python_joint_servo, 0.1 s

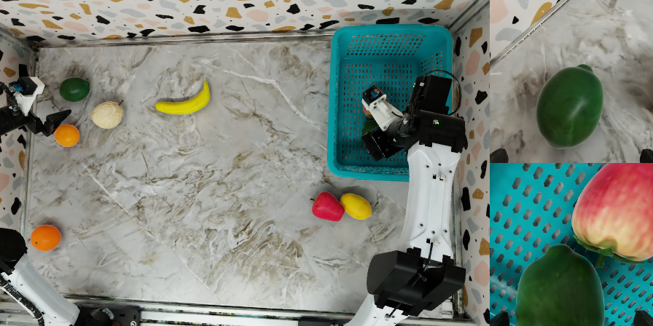R joints -14 139 123 -67 -7 -46, 491 -403 49, 14 8 -99, 54 -84 1, 87. L joints 23 148 132 -48 39 61, 583 438 72, 57 -44 -69, -70 -70 -13, 94. Camera 361 -167 854, 7 12 -99, 1 -99 -12
right.servo_j([-0.239, 2.424, 2.150, -1.174, -0.115, -0.805])
right.gripper.move(0.087)
left.servo_j([0.398, 2.579, 2.311, -0.830, 0.673, 1.072])
left.gripper.move(0.094)

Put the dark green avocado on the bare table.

right.servo_j([-0.229, 2.459, 2.139, -1.154, -0.112, -0.804])
right.gripper.move(0.086)
